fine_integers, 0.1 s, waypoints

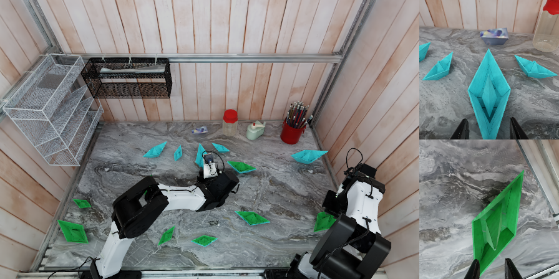R 192 -455 102, 11 -5 -99, -56 -83 -1, 26. L 396 -14 85, 92 19 -35, 20 -98 -1, 36. Camera -141 -28 901, 65 0 -76, -1 -100 -1
19209,-45544,10208,29799,-9101,1840,2595,39609,-1429,8481,-24704,-2490,-17190,3576

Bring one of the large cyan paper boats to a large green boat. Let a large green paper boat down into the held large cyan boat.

19219,-46194,10656,29546,-9226,2081,2548,39602,-1418,8469,-24727,-2446,-17141,3656
